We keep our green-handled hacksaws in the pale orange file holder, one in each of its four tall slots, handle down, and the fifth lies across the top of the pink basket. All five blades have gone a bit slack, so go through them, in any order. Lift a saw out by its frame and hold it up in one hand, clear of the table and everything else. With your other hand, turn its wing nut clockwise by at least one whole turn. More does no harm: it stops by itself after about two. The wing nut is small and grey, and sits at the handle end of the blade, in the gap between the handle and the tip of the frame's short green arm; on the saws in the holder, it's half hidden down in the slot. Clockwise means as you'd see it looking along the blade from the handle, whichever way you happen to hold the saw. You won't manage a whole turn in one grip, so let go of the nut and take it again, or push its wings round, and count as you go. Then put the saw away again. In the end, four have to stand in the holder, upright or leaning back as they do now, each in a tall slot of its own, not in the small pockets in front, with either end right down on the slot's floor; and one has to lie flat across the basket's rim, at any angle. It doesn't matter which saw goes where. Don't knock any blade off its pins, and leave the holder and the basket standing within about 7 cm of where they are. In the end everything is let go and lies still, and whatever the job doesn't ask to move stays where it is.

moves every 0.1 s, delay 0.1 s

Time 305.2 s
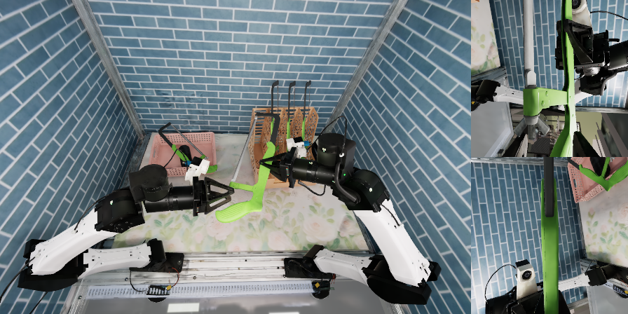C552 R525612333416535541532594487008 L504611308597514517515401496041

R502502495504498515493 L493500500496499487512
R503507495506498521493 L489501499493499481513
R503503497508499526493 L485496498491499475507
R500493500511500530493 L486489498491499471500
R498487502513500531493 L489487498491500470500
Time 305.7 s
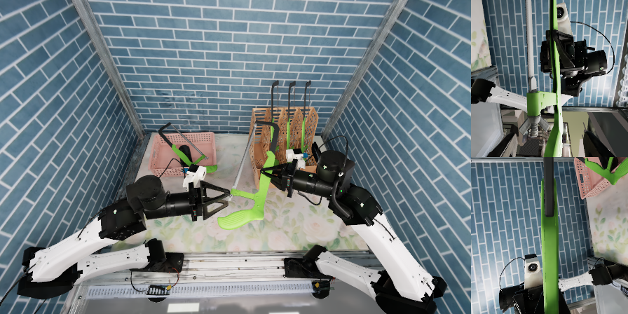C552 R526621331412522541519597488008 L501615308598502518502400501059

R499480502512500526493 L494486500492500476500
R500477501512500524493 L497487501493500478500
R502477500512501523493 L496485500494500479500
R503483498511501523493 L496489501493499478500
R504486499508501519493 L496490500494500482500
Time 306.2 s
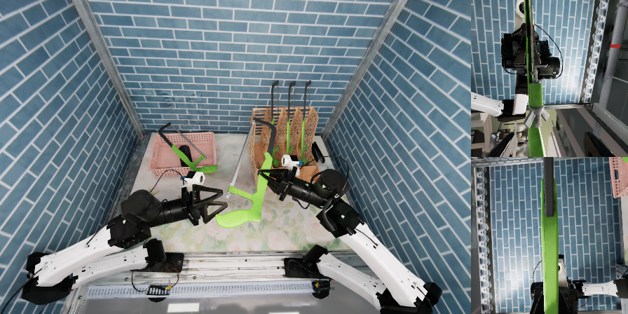C552 R525623332410494542493600498008 L499615307596478519476403509059

R503486499508501519493 L495490500494499482500
R504486499508502520493 L494489501494499481500
R505488499507502517493 L495492500495499485500
R506487499505502513493 L495493502496499489500
R507483500505503509493 L495492502497499492500
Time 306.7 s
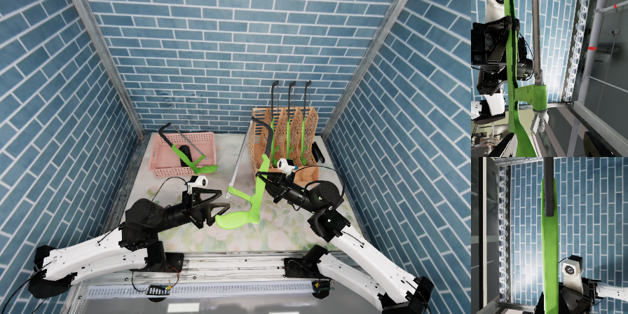C552 R523624332411480541479598502008 L499614307591464520462408512059

R507485500504503507493 L496496502497500495500
R506491501502502506493 L498500502497500497500
R505493501501502505493 L499503501497500498500
R504496501501502504493 L499503501497500499500
R503499502 L499502501
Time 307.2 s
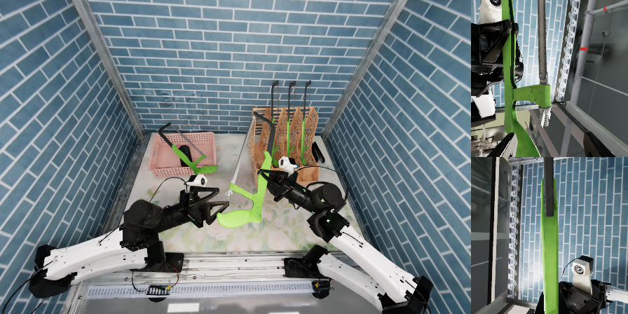C552 R524620332413473541473596506008 L498613308590461521458410514059

R502501501
R501502501
hold
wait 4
R499501500499500498493 L507498502501500502491
R499500500499500496493 L513496505501501504491
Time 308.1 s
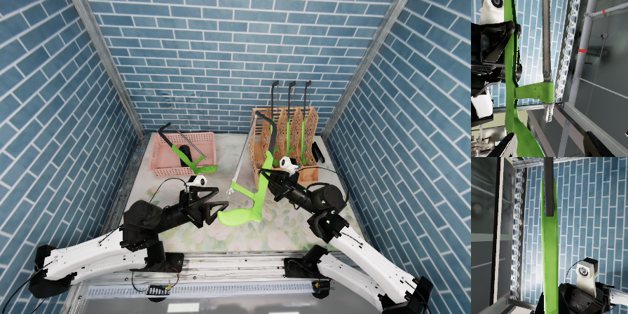C552 R525620332414472542472596506008 L497613308589461522457411515056

R500499500499500496493 L517493506501501504490
R500498500499500496493 L518488505502501503495
R500494498 L510488502502500501491
R501491497 L504489500503500500493
R501489497 L499490499503500499500
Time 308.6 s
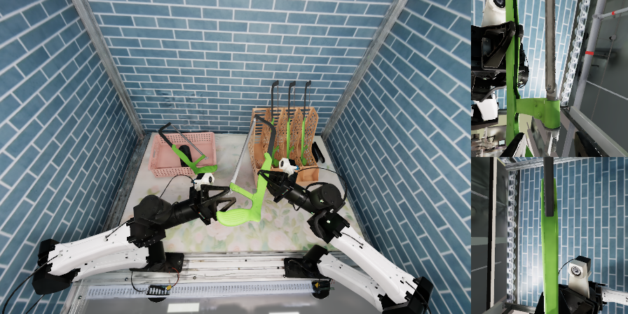C552 R524623333413476543475597503008 L504613310592466522462409517040

R501489497 L498489500503500499500
R501490497 L498489499503500499500
R500495498 L498489498503500499500
L499493499502500499493
R499502501 L501499499501500501493
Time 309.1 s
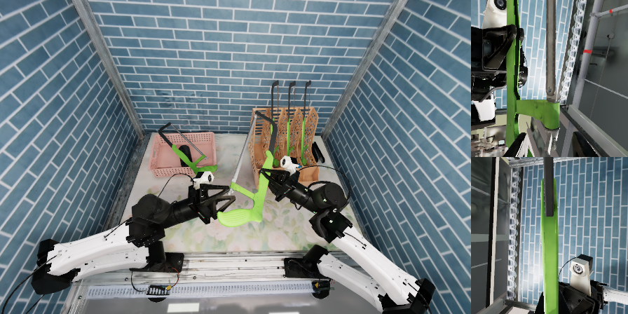C552 R525619332413475542475597506008 L503610309591464521460409515037

R500502501 L502502500
L502502500
hold
hold
L500500500500500500466
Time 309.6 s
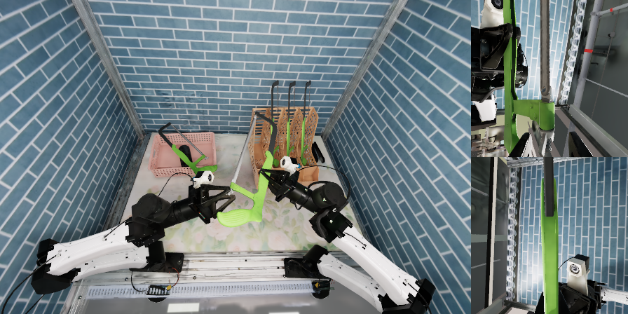C552 R525620332412476542476597505008 L503611309591465521462409514034

L499499500500500499466
L499499500500500499486
L499498501500499499495
L499498501500499499495
L499499501500499499495
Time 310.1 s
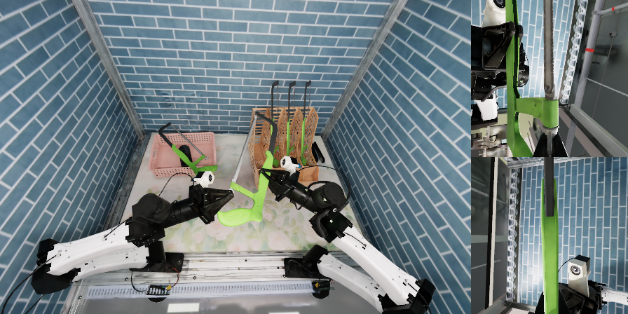C552 R525620332413476542475597505008 L504611309592465520462409514005

R499497500498499494493 L499499501502500505495
R500494500497499488493 L500500501504500511495
R500492500494499481493 L500501500506500518495
R500496500492499477493 L501507500508500523495
R499503500490499474493 L502516500508500528495
R498509500488498472493 L503524501507500531495
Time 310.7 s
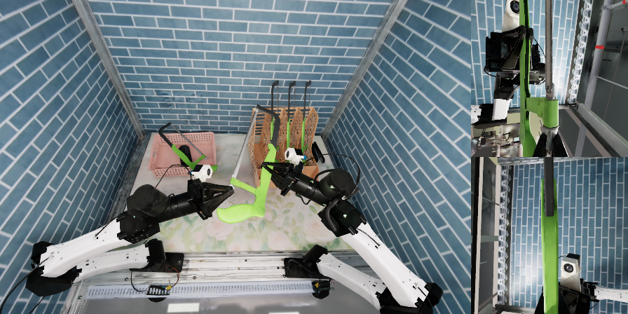C552 R525610332410490542491600504008 L503605309595476518474404508006

R498514501486499470493 L503527500508501533495
R498518501485499469493 L503531500508501534495
R498523501484500468493 L503534500507501535495
R498527501483500467493 L503539499507501537495
R498532501483501470493 L503541499506502534495
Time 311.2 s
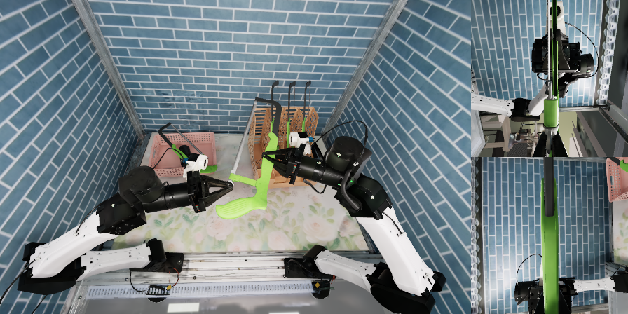C552 R525602332410515541516599499008 L503602309598497519498400498006

R499535501484501473493 L503542501505501531495
R500540500485501478493 L504543500503502526495
R501537500487501482493 L503538500502502522495
R500533499489501487493 L503531499501502516537
R500527499491501490493 L502524499501501512537
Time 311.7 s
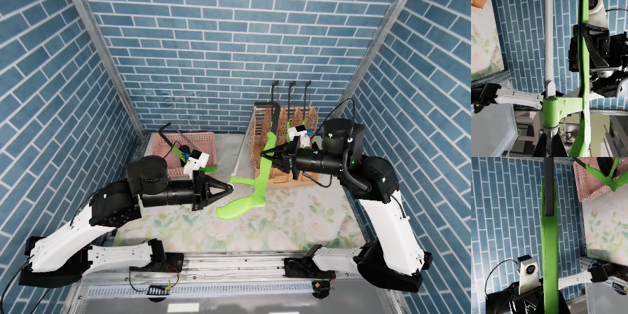C552 R525604333417539539538592489008 L505608309596521519523403493015

R499521499493500493493 L500517499500501508526
R499514498496499496493 L498510499500500504500
R498508498498499498493 L499505499
R498505499 L500503500
R498504500 L496501500500500501511
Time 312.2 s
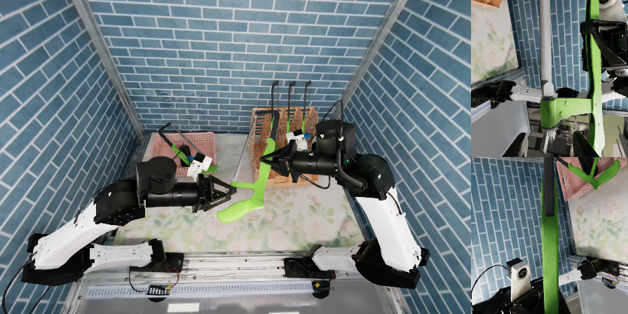C552 R525609333419545538543589484008 L505612309594528518530405492041

R499503500 L492499499500500501511
L491498499500500500506
L490496498500500499508
L489493498500500498508
L488492497500500498505
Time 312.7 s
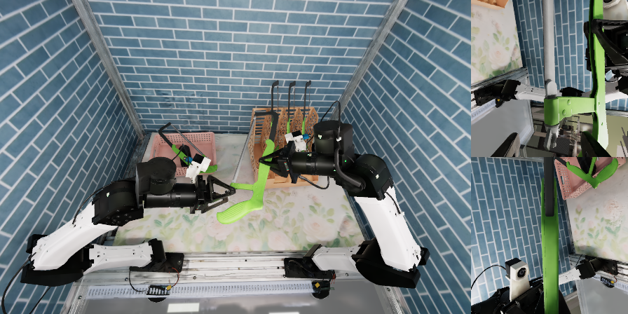C552 R525610333419546537544589484008 L503613309593530519532406492059

L489492497
L491493497
L494494498
L496495498
L497495498
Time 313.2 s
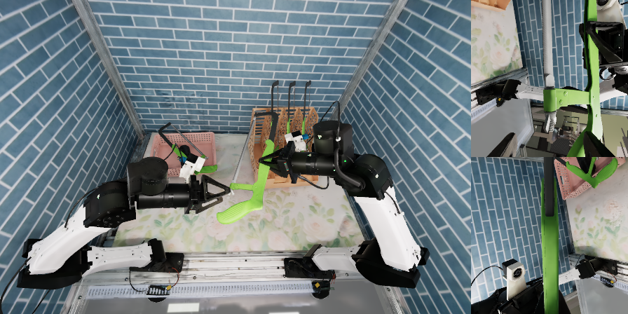C552 R525610333419546537544589484008 L500612308594530519532405492059

L497494498
L498494498
L499495499
L499495499
L499496499
